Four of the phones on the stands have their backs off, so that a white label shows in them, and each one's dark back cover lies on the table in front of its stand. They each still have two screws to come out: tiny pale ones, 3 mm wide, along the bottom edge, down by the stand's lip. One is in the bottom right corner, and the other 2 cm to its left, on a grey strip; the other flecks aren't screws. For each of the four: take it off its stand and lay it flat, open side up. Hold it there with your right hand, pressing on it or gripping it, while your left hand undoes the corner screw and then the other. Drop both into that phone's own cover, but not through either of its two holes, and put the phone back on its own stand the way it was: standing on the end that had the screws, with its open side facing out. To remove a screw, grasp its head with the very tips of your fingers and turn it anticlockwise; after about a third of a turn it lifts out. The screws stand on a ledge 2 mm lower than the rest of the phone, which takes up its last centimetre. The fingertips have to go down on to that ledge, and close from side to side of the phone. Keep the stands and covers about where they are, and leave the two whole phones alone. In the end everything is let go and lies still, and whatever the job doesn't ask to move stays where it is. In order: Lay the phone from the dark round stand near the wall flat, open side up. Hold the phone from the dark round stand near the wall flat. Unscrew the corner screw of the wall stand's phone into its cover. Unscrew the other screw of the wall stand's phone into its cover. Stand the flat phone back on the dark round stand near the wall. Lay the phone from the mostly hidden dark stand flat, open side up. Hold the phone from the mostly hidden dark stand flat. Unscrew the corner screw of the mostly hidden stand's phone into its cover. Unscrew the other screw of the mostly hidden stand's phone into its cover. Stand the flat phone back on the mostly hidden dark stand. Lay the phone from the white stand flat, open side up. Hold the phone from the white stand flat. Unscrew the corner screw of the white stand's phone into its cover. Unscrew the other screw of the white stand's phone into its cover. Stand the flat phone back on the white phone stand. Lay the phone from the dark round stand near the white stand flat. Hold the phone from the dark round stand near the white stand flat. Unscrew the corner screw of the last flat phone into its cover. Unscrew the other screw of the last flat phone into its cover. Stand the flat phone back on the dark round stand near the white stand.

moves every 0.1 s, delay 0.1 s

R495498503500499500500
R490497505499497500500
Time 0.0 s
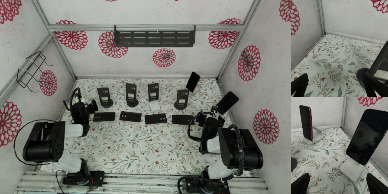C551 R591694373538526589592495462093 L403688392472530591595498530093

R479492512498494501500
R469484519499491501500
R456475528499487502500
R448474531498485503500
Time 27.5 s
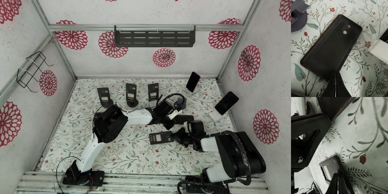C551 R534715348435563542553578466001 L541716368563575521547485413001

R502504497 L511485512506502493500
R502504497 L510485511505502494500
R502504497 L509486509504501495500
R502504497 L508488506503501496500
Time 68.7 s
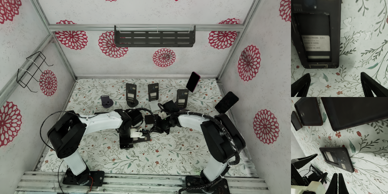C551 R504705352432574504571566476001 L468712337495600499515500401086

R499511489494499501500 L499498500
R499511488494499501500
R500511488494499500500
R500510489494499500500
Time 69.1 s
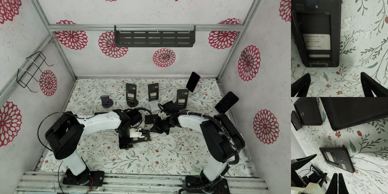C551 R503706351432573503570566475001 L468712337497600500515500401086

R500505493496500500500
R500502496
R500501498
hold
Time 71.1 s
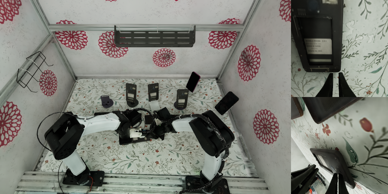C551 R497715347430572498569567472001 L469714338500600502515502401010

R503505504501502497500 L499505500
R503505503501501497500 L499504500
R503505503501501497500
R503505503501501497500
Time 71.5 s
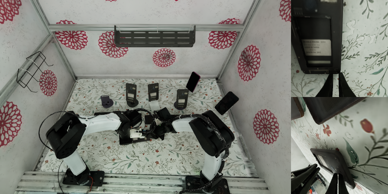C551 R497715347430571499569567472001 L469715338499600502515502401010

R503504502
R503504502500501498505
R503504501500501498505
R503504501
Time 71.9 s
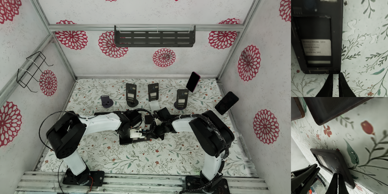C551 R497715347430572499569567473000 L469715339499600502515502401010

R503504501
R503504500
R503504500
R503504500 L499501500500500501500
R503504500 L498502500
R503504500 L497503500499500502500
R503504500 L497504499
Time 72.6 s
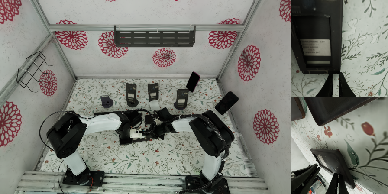C551 R496715347430572500569567473001 L468715339498600502515502401010

R503504500 L498504499499500502500
R503504500 L498503499
R503504500 L498502499499500502500
R503504500 L499502499
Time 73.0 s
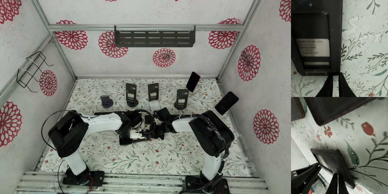C551 R496715347430572500569567473001 L468716338496600501515501401010

R503504500
R503504500
R503504500
R503504500
R503504500
R503504500
R503504500
R503504500
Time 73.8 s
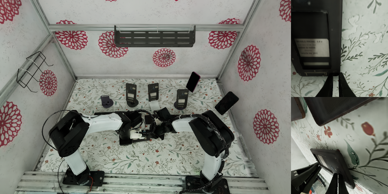C551 R496715347430572500569567473001 L468717338496600501515501401010

R503504500
R503504500
R503504500 L499499500500500500490
R503504500 L499498500500500500490
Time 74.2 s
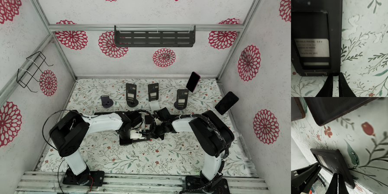C551 R496715348430572500569567473001 L468717338495600501515501401005

R503504500
R503504500
R503504500
R503504500
R503504500
R503504500
R503504500
R503504500
R503504500 L500500500500486500500
R503504500 L500500500501471500500
R503504500 L500500499501454500500
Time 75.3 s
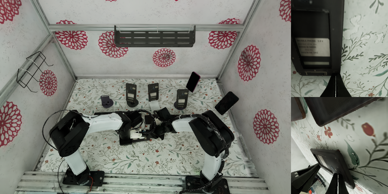C551 R496715348430571500569567473001 L467717338495600501519502402001

R503504500 L501500499501441500500
R503504500 L501500499500434500500
R503504499 L501500499500429500500
R503504499 L502500499500428501500
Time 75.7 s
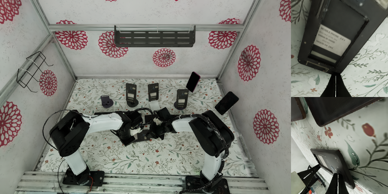C551 R496715348430571500569567473001 L468717338495600499565502424001

R503504499 L502500499500428501500
R503504499 L502499500499428500500
R503504499 L502499500499428500500
R503504499 L502498500499430500500
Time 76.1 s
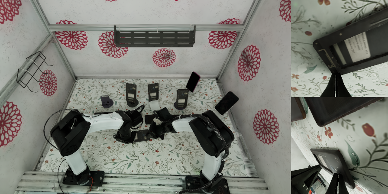C551 R496715348430571500569567473001 L469717337496600497596503473001

R503504499 L501498500499432500500
R503504499 L501498501499440500500
R503504499 L500498501499446500500
R503504499 L500496501499461500500
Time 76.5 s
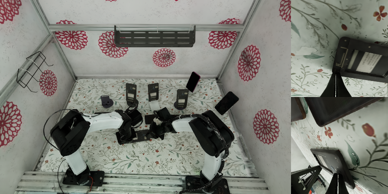C551 R496715348430571500569567473001 L470716337499600495594503535001

R503504499 L499494500500474500500
R503504499 L498487500500486499500
R503504499 L497480501500494499500
R503504499 L492475506501504499500
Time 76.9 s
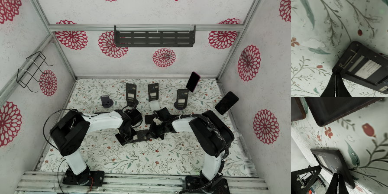C551 R496715348430571500569567473001 L470715337500600495579503561001

R503504499 L488474512503511499500
R503504499 L482479526508523500500
R503504499 L478484537512532501500
R503504499 L472487552518542503500
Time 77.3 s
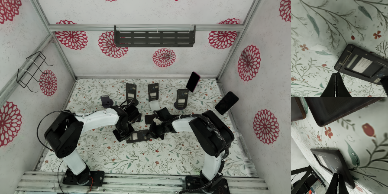C551 R496715348430571500569567473001 L466710341501600497585501553001

R503504499 L469486564523549503500
R503504499 L465485572526552503500
R503504499 L461486574528552505500
R503504499 L463489564525545505500
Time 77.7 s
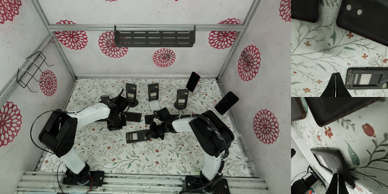C551 R496715348430571500569567473001 L457708356502599510598496522001

R503504499 L468491556522539505500
R503504499 L477494546519530503500
R503504499 L483498539516523502500
R503504499 L490507526511515500500
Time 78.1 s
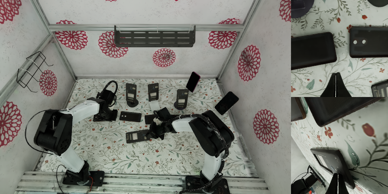C551 R496715348430571500569567473001 L443707373505596527599499484001

R503504499 L495513517507509499500
R503504499 L499515510504505499500
R503504499 L501513507503503499500
R503504499 L501509508504502499500
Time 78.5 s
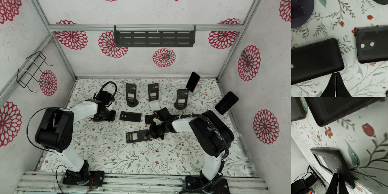C551 R496715348430571500569567473001 L440712375507596528597500476001

R503504499 L501507508504502498500
R503504499 L501505508504501498500
R503504499 L501504508504501498500
R503504499 L501502508504501499500
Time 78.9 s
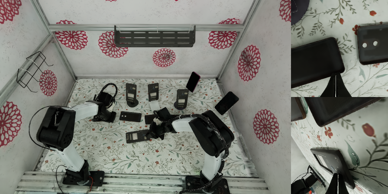C551 R496715348430571500569567473001 L440714375508596528597499474001

R503504499 L501501508504501499500
R503504499 L500500508504500499500
R503504499 L500500508504500499500
R503504499 L500500508504500499500
R503504499 L500500507504500499500
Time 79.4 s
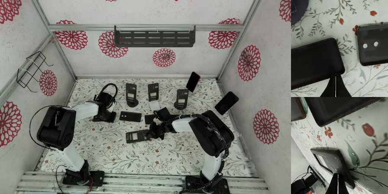C551 R496715348430571500569567473001 L441715375508596529597500474001

R503504499 L500500506503500499500
R503504499 L500499504
R503504499 L501499503
R503504499
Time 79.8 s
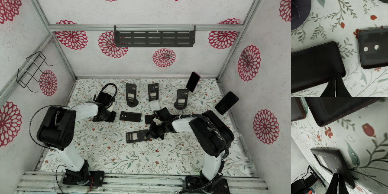C551 R496715348430571500569567473001 L440715377509595531597500474001

R503504499
R503504499
R503504499
R503504499 L500500499500500500514
R503504499 L500500499500500500509
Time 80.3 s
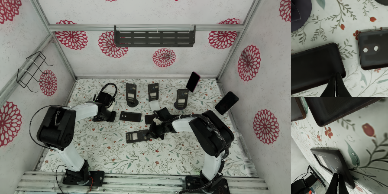C551 R496715348430571500569567473001 L440715377509594532597500474002

R503504499 L500500499500500500506
R503504499
R503504499
R503504499
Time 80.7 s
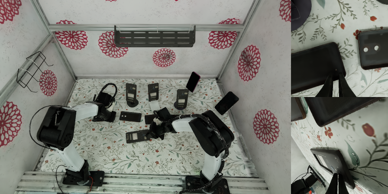C551 R496715348430571500569567473001 L440715377509595531597500474010

R503504499
R503504499
R503504499
R503504499 L500493501
R503504499 L500488501
R503504499 L502480498500504501500
R503504499 L505472496500508502500
R503504499 L512470491500517504500
R503504499 L517475485498524506500
